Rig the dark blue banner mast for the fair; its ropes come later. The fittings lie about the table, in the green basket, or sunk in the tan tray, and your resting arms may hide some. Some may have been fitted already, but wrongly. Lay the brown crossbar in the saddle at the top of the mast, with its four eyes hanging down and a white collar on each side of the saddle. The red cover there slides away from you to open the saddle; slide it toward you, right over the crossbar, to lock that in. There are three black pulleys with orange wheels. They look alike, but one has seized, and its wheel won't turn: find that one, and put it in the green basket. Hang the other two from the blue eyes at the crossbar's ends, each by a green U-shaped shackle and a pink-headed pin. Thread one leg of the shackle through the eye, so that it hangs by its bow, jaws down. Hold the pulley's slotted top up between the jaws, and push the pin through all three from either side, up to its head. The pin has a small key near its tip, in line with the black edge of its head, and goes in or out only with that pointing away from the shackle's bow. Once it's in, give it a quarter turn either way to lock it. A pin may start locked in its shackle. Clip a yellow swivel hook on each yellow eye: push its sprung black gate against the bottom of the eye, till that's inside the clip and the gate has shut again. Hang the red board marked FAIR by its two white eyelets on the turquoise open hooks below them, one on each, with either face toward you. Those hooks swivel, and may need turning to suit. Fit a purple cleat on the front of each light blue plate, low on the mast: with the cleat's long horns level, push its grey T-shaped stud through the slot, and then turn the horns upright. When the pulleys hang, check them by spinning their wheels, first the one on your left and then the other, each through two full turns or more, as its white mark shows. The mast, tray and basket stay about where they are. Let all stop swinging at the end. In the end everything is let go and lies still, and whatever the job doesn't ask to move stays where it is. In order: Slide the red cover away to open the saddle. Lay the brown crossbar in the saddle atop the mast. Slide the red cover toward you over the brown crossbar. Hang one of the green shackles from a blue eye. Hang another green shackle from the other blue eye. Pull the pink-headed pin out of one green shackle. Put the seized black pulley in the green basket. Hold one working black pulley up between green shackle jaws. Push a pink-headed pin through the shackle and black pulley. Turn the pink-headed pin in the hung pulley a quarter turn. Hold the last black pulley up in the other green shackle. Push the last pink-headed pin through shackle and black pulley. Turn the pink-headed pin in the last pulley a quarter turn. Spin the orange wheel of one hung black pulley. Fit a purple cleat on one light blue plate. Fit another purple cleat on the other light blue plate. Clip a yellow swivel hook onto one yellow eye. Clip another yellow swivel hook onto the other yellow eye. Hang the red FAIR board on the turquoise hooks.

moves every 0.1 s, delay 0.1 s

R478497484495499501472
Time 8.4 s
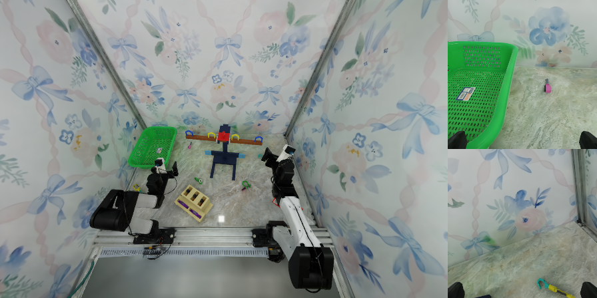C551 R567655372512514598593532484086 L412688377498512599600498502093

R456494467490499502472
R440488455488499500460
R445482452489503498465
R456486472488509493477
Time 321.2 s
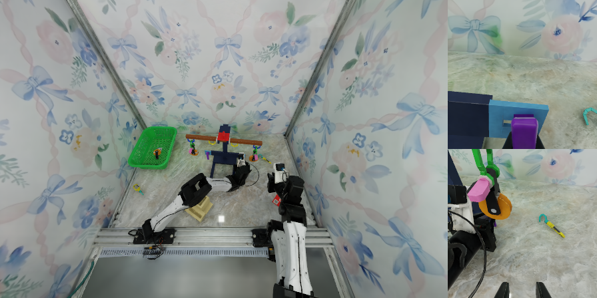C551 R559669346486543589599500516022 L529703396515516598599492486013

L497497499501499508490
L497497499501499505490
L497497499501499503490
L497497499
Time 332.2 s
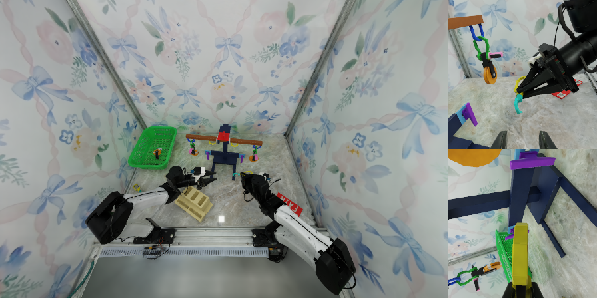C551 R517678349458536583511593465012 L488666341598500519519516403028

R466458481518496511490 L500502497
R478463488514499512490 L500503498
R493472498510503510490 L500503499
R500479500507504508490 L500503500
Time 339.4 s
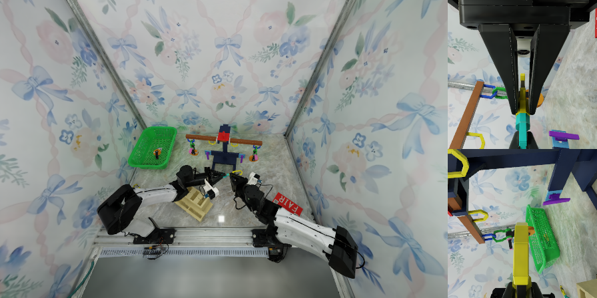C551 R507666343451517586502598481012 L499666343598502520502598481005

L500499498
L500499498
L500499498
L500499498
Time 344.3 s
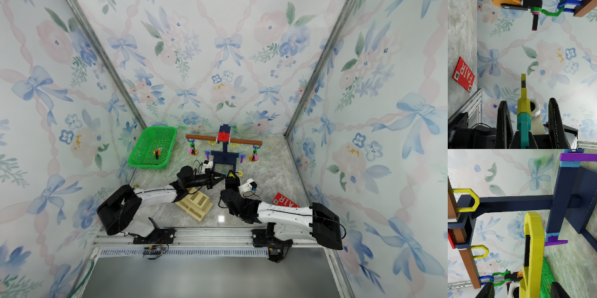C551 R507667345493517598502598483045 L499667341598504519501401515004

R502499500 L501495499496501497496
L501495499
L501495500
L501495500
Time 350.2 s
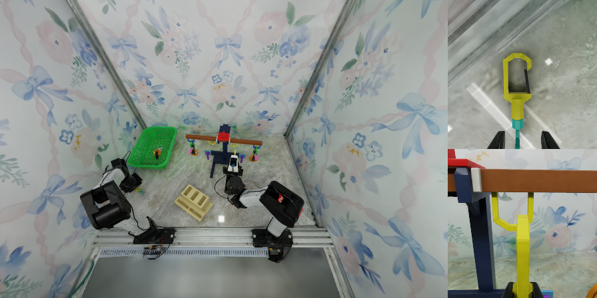C551 R514663371516488598599499484012 L364711346485598516563497578032

R493498513500496501490 L502505490495500499500
R493498508500495501490 L502505491496500499500
R493498506500496501490 L502504494497500499500
R493497504501496501490 L502503496
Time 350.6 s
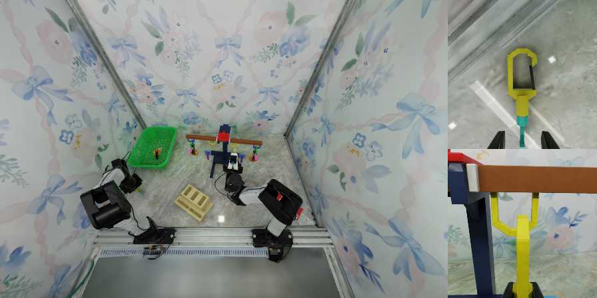C551 R514664374515488598599498485012 L364712345485598513563499578032

R494497503501497502490 L501503497
R494497503501497502490 L501502498
R495497503501497502490
R495497503501497502490
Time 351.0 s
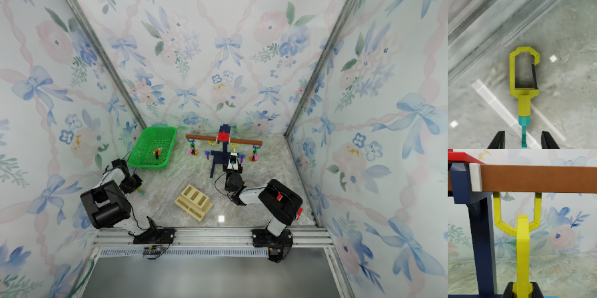C551 R513663374513488598599499487012 L364712344485598512563500578032

R497499502
R498500502
hold
hold
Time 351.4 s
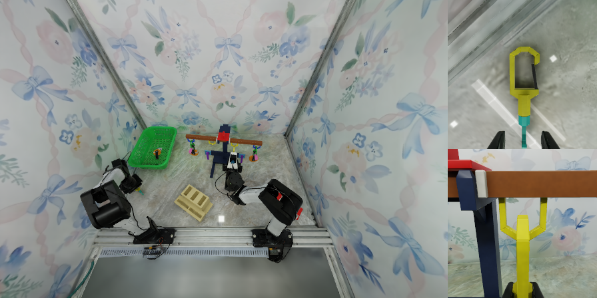C551 R512663375512488599599500488012 L364712344485598512563500578032

hold
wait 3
R501500503
R502500505
R502499506
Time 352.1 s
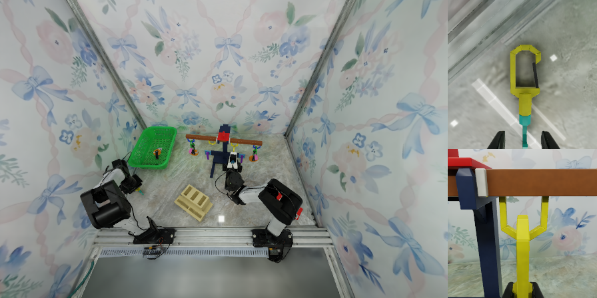C551 R512663376512488598599500488012 L364713344485598512563500578032

R501499506
R500500507
R499501507
R499501507
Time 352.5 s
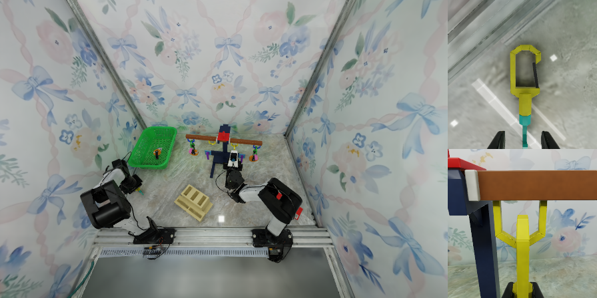C551 R513663378513488598599500487012 L364713344485598512563500578032

R499500507
R500500507
R500500507
R500501508
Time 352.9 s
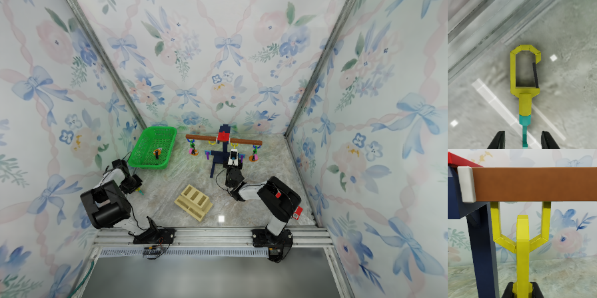C551 R513663380512488598599500488012 L364713344485598512563500578032

R500500507
R500502508
R500502507
R500505506
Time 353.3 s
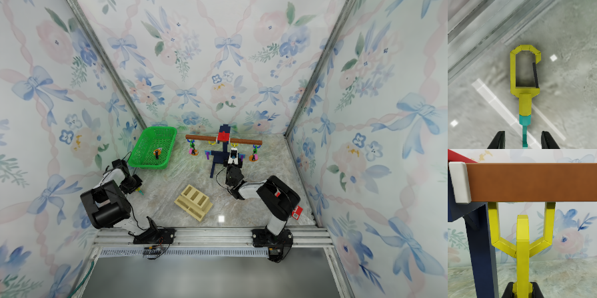C551 R513664382512488599599500488012 L364713344485598512563500578032

R500505505
R500506503
R501505502
R501501500
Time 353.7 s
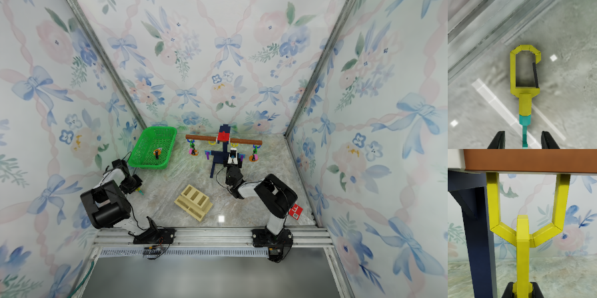C551 R513667384512490599599498488012 L364713344485598512563500578032

R501498499503500502490
R501498499
R501498499
R501498499
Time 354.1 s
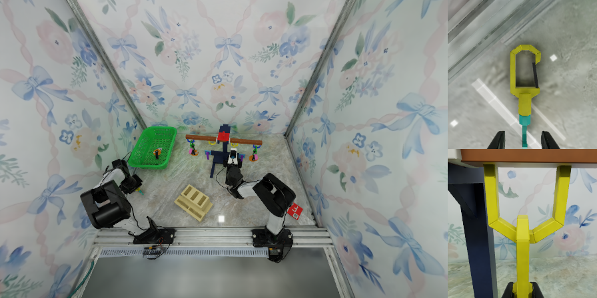C551 R513667384512489599599499488012 L364713344485598512563500578032

R501498498
R501498498
R501499499
hold
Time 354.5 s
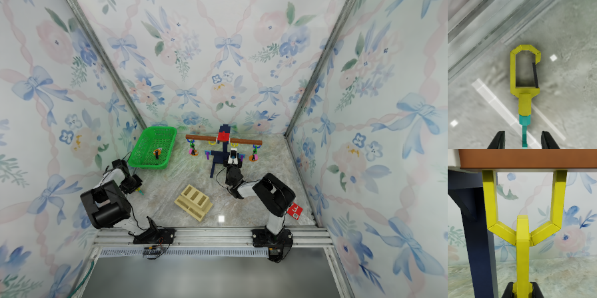C551 R513666384512487598599501488012 L364713344485598512563500578032

hold
R500502499
R501503499
R500503499
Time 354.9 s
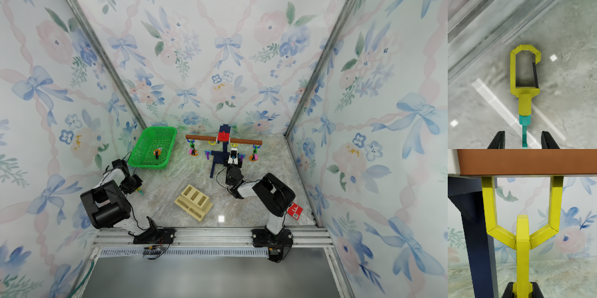C551 R513666384512487598599501488013 L364713344485598512563500578032

R500503499
R500502500
hold
R500501500499500500522 L500509501
R500501500499500500522 L500518503
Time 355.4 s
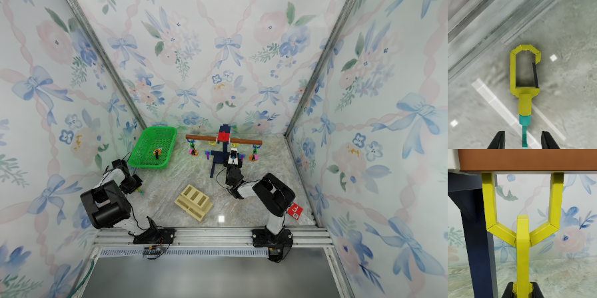C551 R513666384512487598599500488016 L365713344485598512563500578032

R498503491499500500518 L498525503
R497504481 L495528506500499501500
R496506471498500500500 L494523507
R496503465498500502500 L493518507
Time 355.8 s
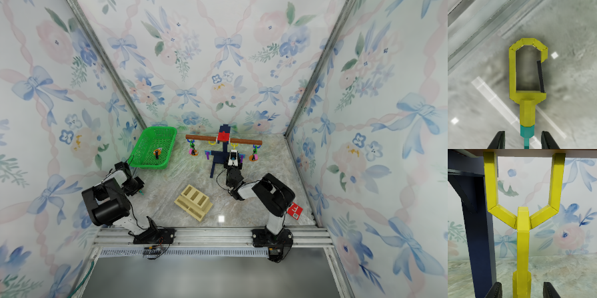C551 R512671380510491599599497490033 L365720343487599510563501578032

R498499463497501504500 L493510507
R502497462496503505500 L494507505
R503497470496504505500 L496505503
R504501478496504504500 L497505502
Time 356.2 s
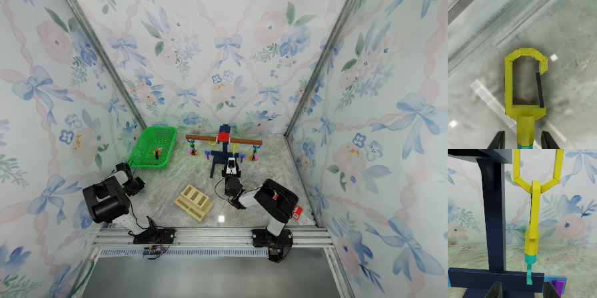C551 R510672369508494600600497492033 L364721344485598512563500578032

R506502489497504503500 L498505501
R506501494498504502500 L498505501
R505497496500503502500 L498504500
R503494496500502503500 L498502500
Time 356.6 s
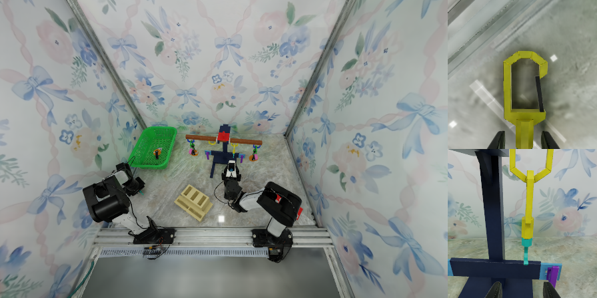C551 R511674367510497599599497490033 L364722345485598512562500578032

R502494496500501503500
R502494497501501503500
R502495497
R501497499
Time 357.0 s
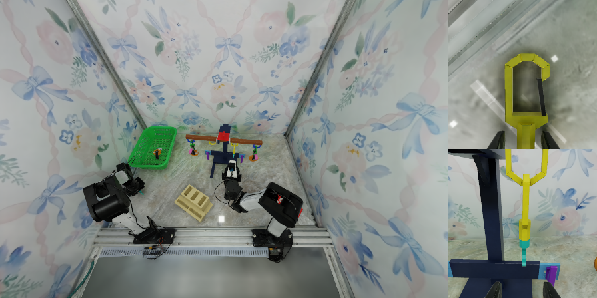C551 R511673366511497599599499489033 L363723345485598511562501578032

R501498499
R500497499
R500498500
hold
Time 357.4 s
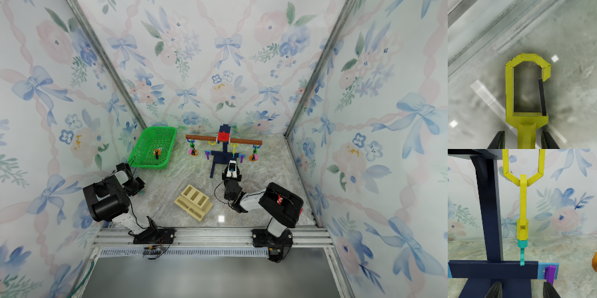C551 R511673366512497599599499488033 L363723345485598511562501578032

hold
hold
hold
hold
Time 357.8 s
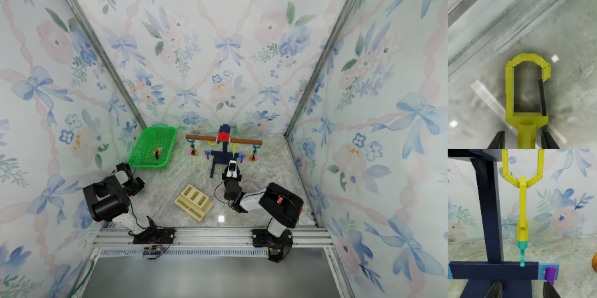C551 R511672366512496599599500488033 L363723345485598511562501578032

hold
hold
L500500500500501500473
L500500500500501500473
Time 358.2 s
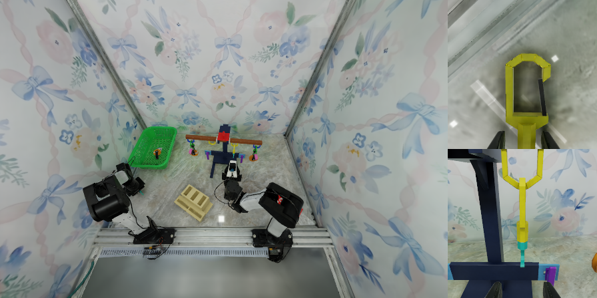C551 R511672366512496599599500488033 L363723345485598511562501578019

L500500500500501500487
L500500500500500500493
L500500500500500500493
L500500500500500500493
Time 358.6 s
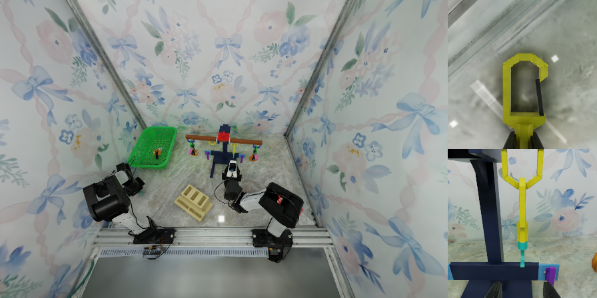C551 R511672366512496599599500488033 L363723345485598511562501578012

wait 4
R483503493497492488500 L501486501
R466506486494483477500 L502473501
R450509479492475467500 L515463505505500499490
R444509477492470463500 L528457507510500499490
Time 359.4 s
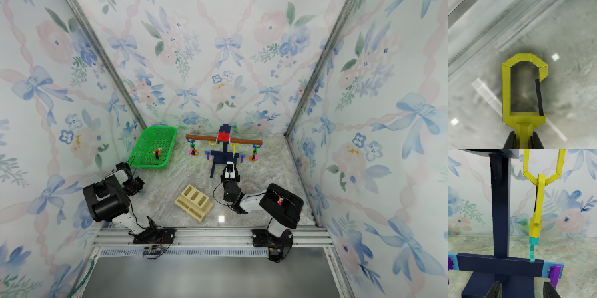C551 R502673362496500600598482504033 L364717345484598512562500578012

R441511477493468460500 L554460510516499496490
R439512477494467459500 L573467511519498491490
R436511475496465460495 L585476509520497485490
R436511473497464461495 L586478510520495482490
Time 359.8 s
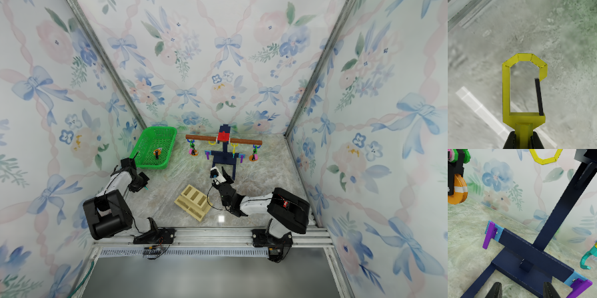C551 R487676356471511595583453531032 L383707348489595528565485575012

R439511473498464463500 L584477513519494479490
R441510472499464465500 L583475515519495476490
R453509476499470472500 L582474517517495473490
R464511480499476478500 L583473517515496471490
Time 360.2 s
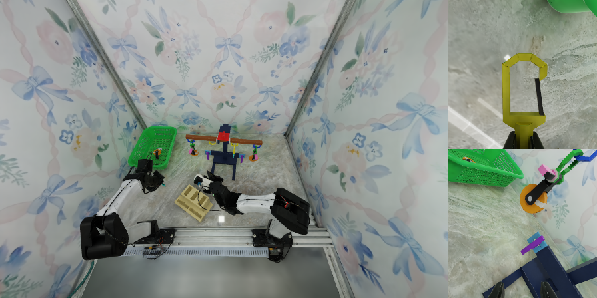C551 R470677350447525581551433554029 L409701351506590543561462570012

R479513486499484484500 L584471518513498469490
R487512491499490489500 L585470518511499467490
R492507494499494494500 L583468518508500466490
R493502497500496497500 L582467518505502466490
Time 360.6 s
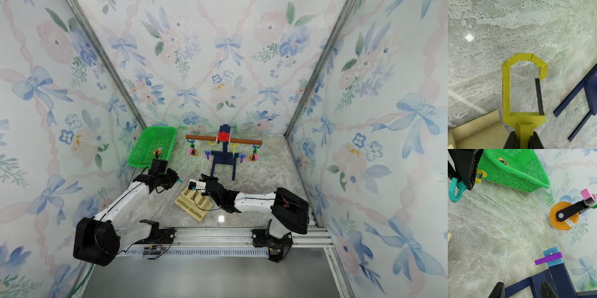C551 R467680347442533574535428560029 L438695355534580550547440565012

R493500498500497498500 L566470517503502471490
R493499499 L552469517504502476490
R494498499 L533471514505501483490
R496498499 L521476511505501488490
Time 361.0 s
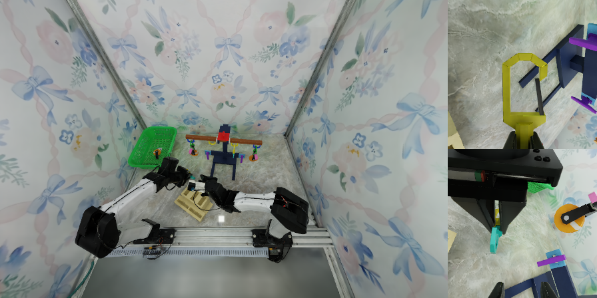C551 R465680346441534573533428561029 L451692357548574548537434565012

R498499499 L513480508505501492490
L510483506505501494490
L509484506505501495490
L509484505505501495490
